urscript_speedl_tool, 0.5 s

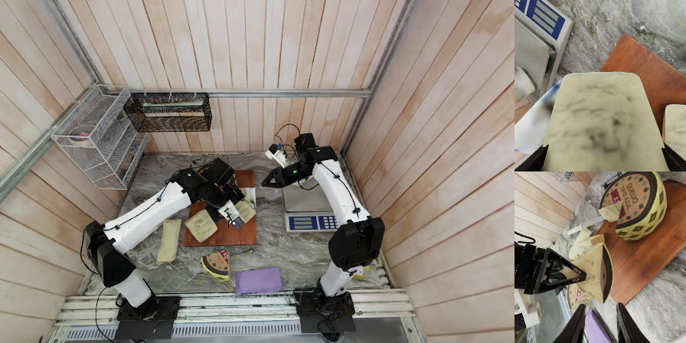R 36 615 452, -79 61 6, 51 60 61, 27. L -85 681 390, 37 91 20, -75 42 -52, 86. Camera 890, 0 77 63, 100 0 0

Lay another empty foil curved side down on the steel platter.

speedl(in_tool([0.001, 0.000, 0.001, 0.00, 0.00, 0.00]), a=5) # right
rq_move(183) # right
speedl(in_tool([0.000, 0.000, 0.003, -0.01, 0.00, 0.00]), a=5) # left
rq_move(28) # left
